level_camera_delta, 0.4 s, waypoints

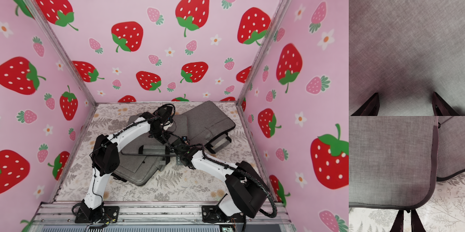R 42 823 356, -3 91 42, 100 1 4, 12. L -93 800 477, 13 98 17, 77 0 -64, 70. Camera 879, -2 78 63, 100 2 0

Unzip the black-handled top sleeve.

R504498502501493500496 L501509500499497500500
